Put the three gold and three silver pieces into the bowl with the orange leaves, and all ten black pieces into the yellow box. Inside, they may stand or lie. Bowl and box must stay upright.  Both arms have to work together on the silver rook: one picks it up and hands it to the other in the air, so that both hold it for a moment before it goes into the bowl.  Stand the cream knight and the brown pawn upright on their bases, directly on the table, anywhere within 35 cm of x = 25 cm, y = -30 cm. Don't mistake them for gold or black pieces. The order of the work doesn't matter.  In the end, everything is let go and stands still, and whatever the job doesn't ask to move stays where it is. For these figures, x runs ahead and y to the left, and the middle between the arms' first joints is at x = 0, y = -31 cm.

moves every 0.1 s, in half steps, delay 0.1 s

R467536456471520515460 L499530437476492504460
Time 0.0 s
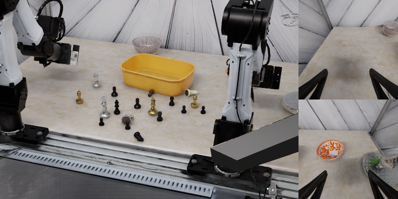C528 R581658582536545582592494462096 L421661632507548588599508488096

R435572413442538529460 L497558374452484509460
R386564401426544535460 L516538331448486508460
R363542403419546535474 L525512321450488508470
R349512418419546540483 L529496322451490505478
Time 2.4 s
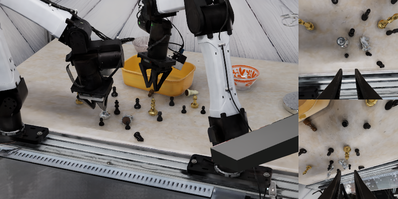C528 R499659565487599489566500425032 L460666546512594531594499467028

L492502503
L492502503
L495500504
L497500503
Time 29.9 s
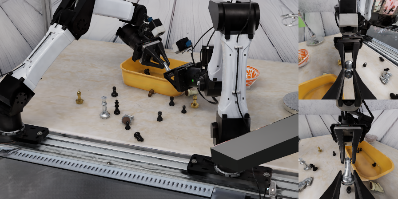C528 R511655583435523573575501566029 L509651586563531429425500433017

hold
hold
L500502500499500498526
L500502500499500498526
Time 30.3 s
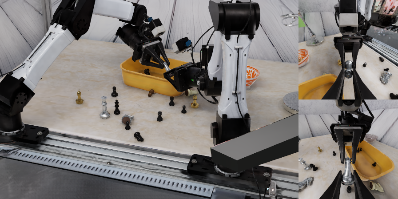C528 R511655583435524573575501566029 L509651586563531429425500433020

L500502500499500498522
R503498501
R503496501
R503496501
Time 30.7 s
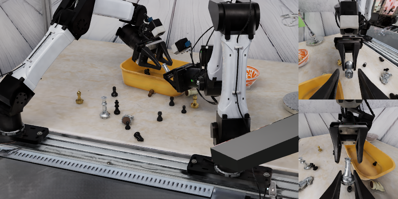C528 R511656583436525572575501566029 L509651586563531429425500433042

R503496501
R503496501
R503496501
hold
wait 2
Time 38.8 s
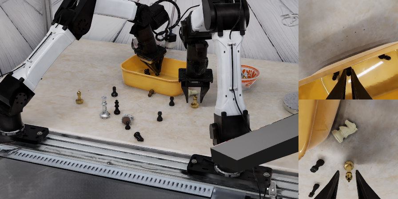C528 R531676578500600509600500494040 L503677633526594522565500424009

hold
hold
hold
hold
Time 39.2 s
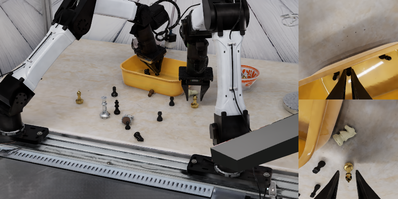C528 R532675579500600509600500494040 L503677633526594522565500424009

hold
hold
hold
hold
R499498498500500500460 L500498500500500500514
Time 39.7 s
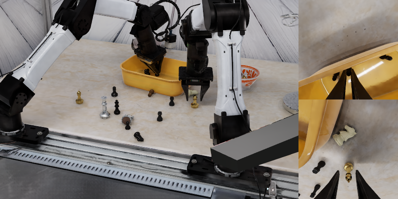C528 R532675579500600509600500494040 L503678633526594522565500424009

R499498498500500500460 L500498500500500500514
R500500500500500500483 L500498500500500500512
R500498500500500500489
R500498500500500500489 L500462489501498497500
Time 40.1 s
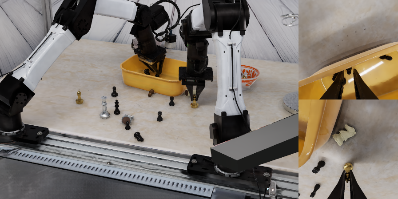C528 R532675579500600509600500494012 L503678633526594522565500424021

R500500500500500500489 L501428480
R522464530514510497490 L503398437503500497519
R541428562528520496490 L507364400508504493519
R587402590550540492490 L508352361509508490510
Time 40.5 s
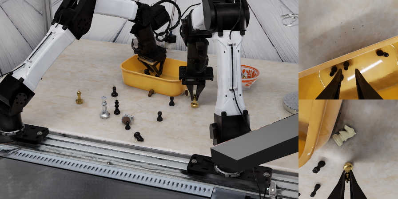C528 R532674580500599510600500493012 L502675628524595520565500424034

R626388603564558488490 L510362344510512488500
R650382603574572480490 L506402340509512488500
R657382605580578473490 L502440340507510491500
R646394605576574470490 L499476339505510492500
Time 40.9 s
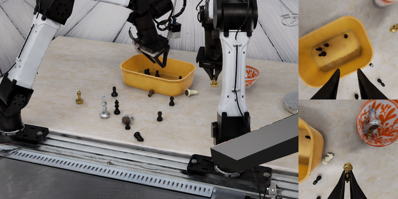C528 R554660594515592535592499461012 L504657597529593520557500418039

R642398604573572467490 L499492339505508490500
R627424599563560469490 L496516340503510490500
R617448596554550472490 L494530343504510492500
R590506567535534479490 L490556378501508497500
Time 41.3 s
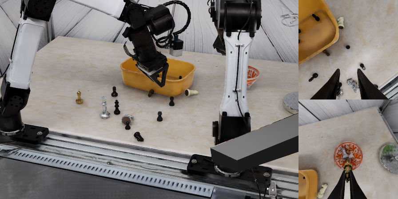C528 R572651608540576551578501437012 L502662568529594516548500412039

R562546542521522486490 L489576410501506502500
R530550525514512491490 L495566462
R514548514511508494490 L500558500501498497500
R508534510511506496490 L505544513
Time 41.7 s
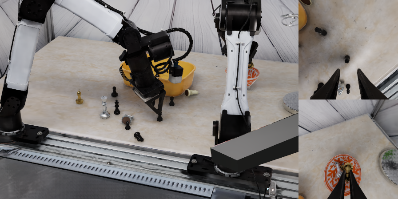C528 R578660611546573550574500432012 L500674555527595513544500410039

R507524508511506496490 L507534512
R508520505509506497490 L506526511
R508522504508506497490 L505522509
R507518502506506498490 L510512509503498497500
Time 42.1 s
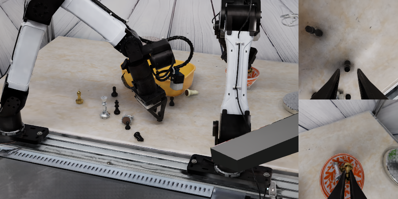C528 R578663612546572551574500433012 L502678556528595514544500410039

R508514499506506498490 L515500512502498495500
R508506499508506497490 L512494510502498495500
R508504499508506497490 L512490510502498495500
R508502499508506497490 L510488509502498495500
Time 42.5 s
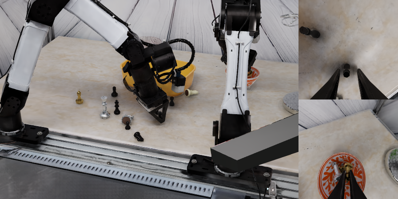C528 R578665612546573551574500433012 L503680556529595514544500410039

R509500501508506497490 L507490508
R507500502505506496490 L505492509
R507498502503504497490 L505492509
R504498501 L503492509
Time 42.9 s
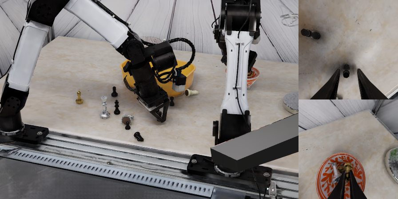C528 R579665612548571552573501431012 L504680557529595514544500410039

L503494508
L502494506
R499504498 L503494501
R499504498 L502494499
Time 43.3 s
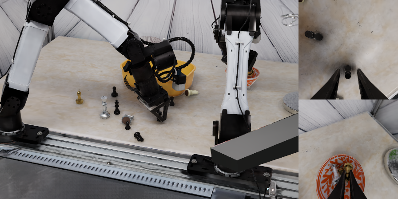C528 R579665612549570552572501431012 L504679558530594515545500411039

R497504499 L502496499
L502496499
L500496500
L500496500
L500496500
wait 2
L500496500
hold
R500500500500500500514 L500496500502500499461
R500500500500500500512 L500496500502500499461
R500500500500500500510 L499496498500502500482
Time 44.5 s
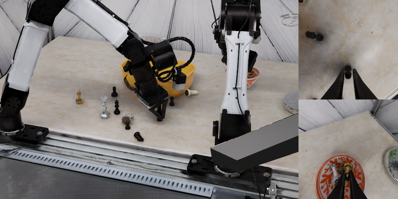C528 R579665612549570552572501431018 L504679558530594515545500411015

L499498498500502500489
L499500498500502500489
L499502498500500500489
R471476485495490504500 L487470505498502505490
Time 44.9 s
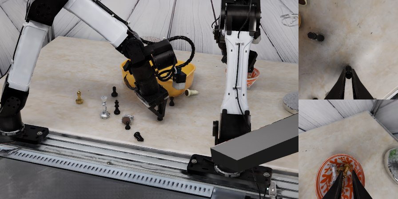C528 R579665612549570552572501431023 L504679558530594516545500411012

R442450470490478508500 L474438509497502510490
R392448441481456511517 L470408551498490507490
R347444423478434516517 L468398588498480505490
R320464407471416519509 L460422625496466508490
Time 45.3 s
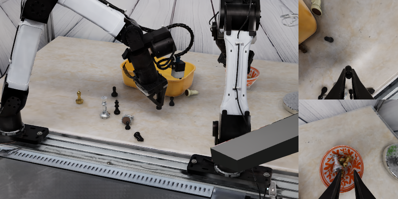C528 R572663606542576550578498438035 L504668563531594517548500412012

R317490398462406518500 L452452638495460510490
R319506399459404515500 L450478644493456511490
R321508403458404513500 L453498648493454511490
R323518409463412509500 L462528654495456508490
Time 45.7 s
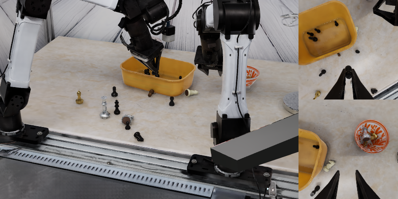C528 R545661593514587548597497476039 L500653588530592526567499426012

R328526411469420507500 L466548659496456506490
R362538429478442504500 L469572645495462504490
R397552444484460504500 L476586634496468501490
R448560468490480502500 L479604590495478504490
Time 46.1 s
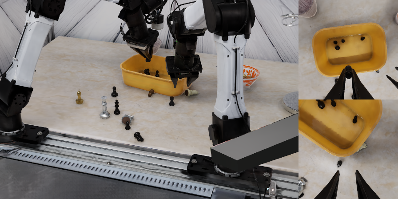C528 R519666581497593536599498513039 L494656615523592532582499443012

R476562487492488503500 L485612559494488506490
R490546502499494503500 L494598525495494504490
R489530510502494506500 L499584509495498504490
R488518513504494505500 L496576495493500505490
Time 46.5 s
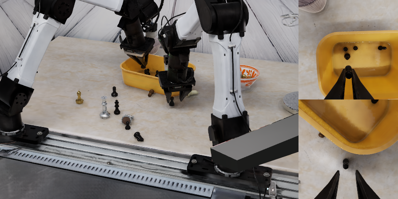C528 R516676578497595530598498518039 L491667625520593532586499450012

R488516515504494505500 L495572491492500507490
R488504519506494506500 L493568488492500507490
R485494524509494507500 L493560488492500507490
R487488522506496506500 L492554490492500507490
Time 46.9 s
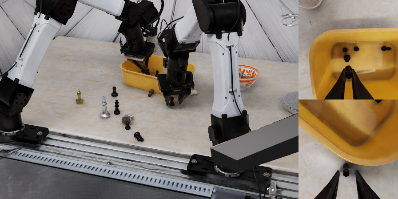C528 R515679580496595531598498518039 L491671625520592533586499450012

R489488517506496506500 L495548491494500506490
R490490512504496505500 L492548490494500506490
R490488514504496505500 L494548489492500507490
R490488512504496505500 L490544491492500507490
